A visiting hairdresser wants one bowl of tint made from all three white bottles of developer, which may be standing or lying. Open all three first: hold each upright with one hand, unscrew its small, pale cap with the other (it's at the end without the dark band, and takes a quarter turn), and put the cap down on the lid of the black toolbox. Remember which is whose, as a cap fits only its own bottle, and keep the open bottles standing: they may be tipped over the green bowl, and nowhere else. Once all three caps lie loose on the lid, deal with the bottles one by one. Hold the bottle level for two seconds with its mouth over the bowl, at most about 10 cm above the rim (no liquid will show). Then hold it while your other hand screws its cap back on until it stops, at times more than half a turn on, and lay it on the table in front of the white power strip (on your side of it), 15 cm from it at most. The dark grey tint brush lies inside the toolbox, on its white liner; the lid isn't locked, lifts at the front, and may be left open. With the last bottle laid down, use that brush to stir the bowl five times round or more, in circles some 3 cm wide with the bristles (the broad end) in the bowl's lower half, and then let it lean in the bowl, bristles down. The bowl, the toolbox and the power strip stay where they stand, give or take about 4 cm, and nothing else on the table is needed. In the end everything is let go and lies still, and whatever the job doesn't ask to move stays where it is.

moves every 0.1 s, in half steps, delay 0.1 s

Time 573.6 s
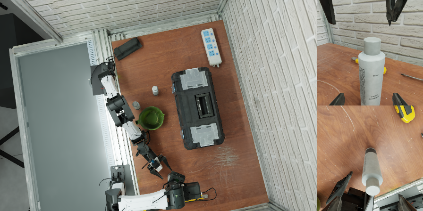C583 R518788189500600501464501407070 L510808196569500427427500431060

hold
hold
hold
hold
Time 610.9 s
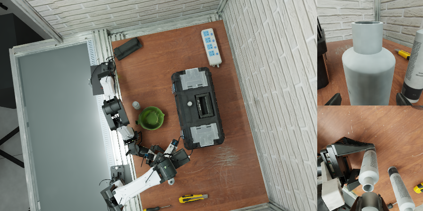C583 R507786215500600500589500455020 L509815213595500469469500405069

R525478554511514494490
R530482572516516493490
R521488566513514495490
R522490570516514493490 L491494506
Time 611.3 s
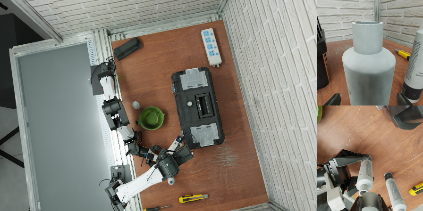C583 R513783222504600505587499451020 L509815213595500469469500405070

R529486576518516492490 L482488508
R540480590521516488490 L475480511
R543480597523516486490 L467460510
R543482599523518486490 L456440507493498496500
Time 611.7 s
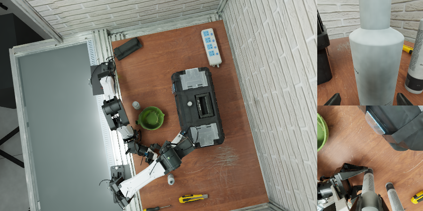C583 R518780233510599510584498446020 L506818216595503469469504405070

R541482596525518487490 L451430508491498496500
R530488572520514492490 L466442507491498496500
R530488572520514492490 L465456511492500498500
R535486579520514490490 L461466512494502499500
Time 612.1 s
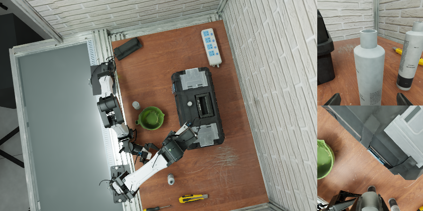C583 R523778243515597517580498440020 L500811217595501468468501405070

R542482595523514486490 L448468514496504499500
R529488576519510490490 L458464506492504498500
R531490574519512490490 L448464505490506498500
R537488577521514488490 L437470509490508498500
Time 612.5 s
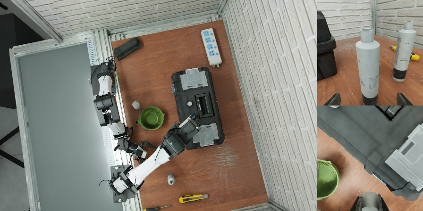C583 R528777253521595523577498437020 L493810218594501465465502406070

R545486587524516485490 L426476513492510498500
R540492584521514486490 L414474511492512498500
R537496575519512488490 L414472511490512498500
R535496567519512488490 L418472513490512498500
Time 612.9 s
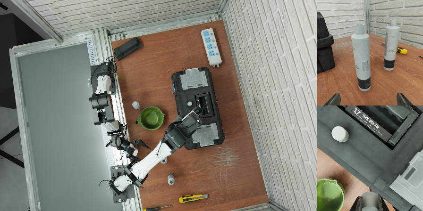C583 R534776264527592530574500433020 L480811220591502458458503409070

R531504556515510489490 L426474513490510498500
R525512546512508490490 L438474512492508498500
R522514543510506492490 L451474510492506498500
R518516539509504494490 L460476508494504499500
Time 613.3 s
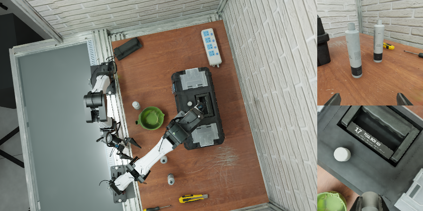C583 R537778269530590533572501431020 L468811222588501452452502412070

R515522534507504495490 L468478508494504499500
R512528529505504495490 L474480505
R509528526505502497490 L478480506
R509520524505502495490 L481480504496502499500
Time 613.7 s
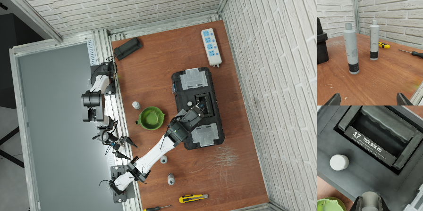C583 R538783270529590531572501430020 L464811222587501450450501413070

R509504524508502491490 L481480504
R507502524508502491490 L481480504496504499500
R506502522508502493490 L481480502
R504502519507502495490 L485482501
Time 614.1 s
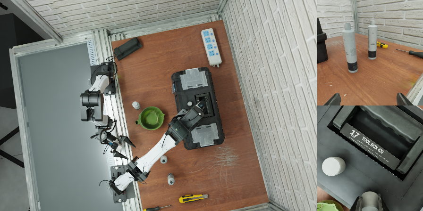C583 R539785271530590532571501430020 L462811223586501449449501414070

R502502519507502495490 L490482500
R501502516505502497490 L494482501
R501502516505502497490 L496482501
R501502516 L496484501
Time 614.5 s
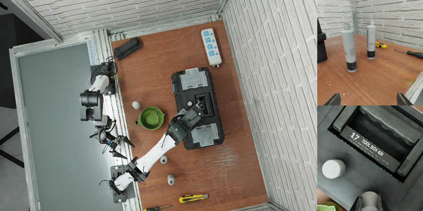C583 R539785271531589533571501430020 L461810223586500448448501414070

R501502516 L496486499
R499502514 L498492500
R498502510
R496502507
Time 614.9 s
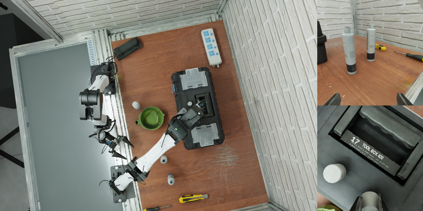C583 R540785273533588533570500429020 L461808223586499448448500414070

R495502503
R496502501
R496502501
R496502499
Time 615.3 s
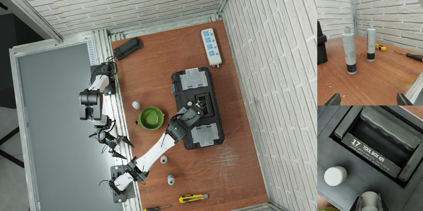C583 R540785273534588534570500429020 L461808223586499448448500414070

R494488499500498502523
R496476499500498502523
R496476499500498502520
R502480500
R501496494
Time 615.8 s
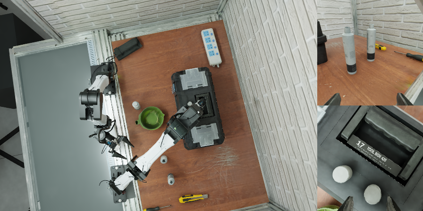C583 R539781274533588534571501430042 L461808223586499448448500414070

R503500496
R498492489498500502500
R490484481
R482470478498500502500
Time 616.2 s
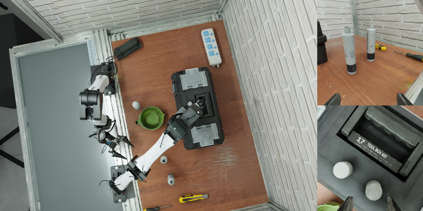C583 R538782273531589533571501430042 L461808223586499448448500414070

R474458476
R459450483498494500500
R446446493500490498500
R428448503498484498500
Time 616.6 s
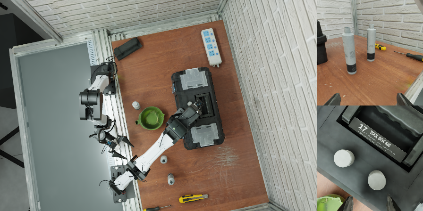C583 R533783271527592529572501431042 L461808223586499448448500414070

R415450507498480498500
R424460502496482499500
R424472500494482499500
R426478501492482500500
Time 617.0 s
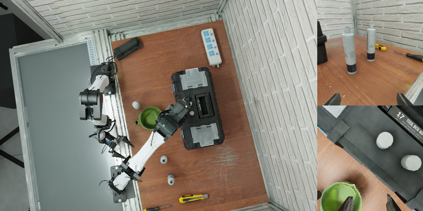C583 R520779275522593530579501439042 L461808223586499448448500414070

R420478502492480500500
R415474505494478499500
R414474502494478499500
R414474500494478499500
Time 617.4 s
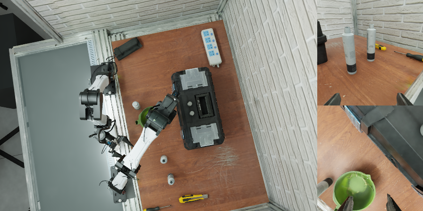C583 R505781279515595527586501448042 L461808223586499448448500414070

R416476501494478499500
R416480499492478500500
R416482499492478500500
R419484497494478501500
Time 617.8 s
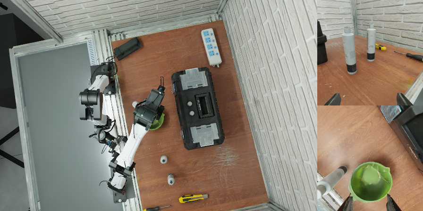C583 R490781282510597524591501460042 L461808223586499448448500414070

R418484499494478501500
R427484497496482499500
R433484496496482499500
R442486496498486500500
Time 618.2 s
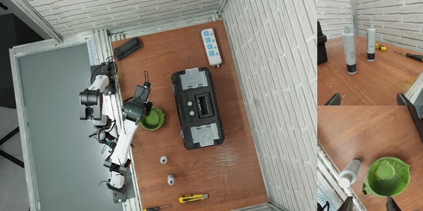C583 R477782284505598521596501471042 L461808223586499448448500414070

R458484493498490500500
R469492493498492500500
R477494495498494500500
R482498496
